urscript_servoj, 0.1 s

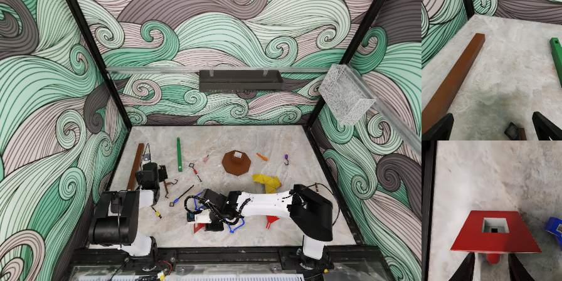R joints 67 108 65 -26 -12 -26, 128 87 26, -4 41 -91, 100 10 0, 39. L joints 1 88 25 30 -17 -8, 374 359 67, 81 30 -51, 33 -94 -4, 93. Camera -135 75 876, 65 -1 -76, -1 -100 1
servoj([1.1721, 1.8798, 1.1392, -0.4544, -0.2148, -0.4532]) # right
rq_move(149) # right
servoj([0.0213, 1.5329, 0.4432, 0.5220, -0.2928, -0.1348]) # left
rq_move(0) # left

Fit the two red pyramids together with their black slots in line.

servoj([1.1737, 1.8981, 1.1118, -0.4021, -0.2063, -0.4348]) # right
rq_move(153) # right
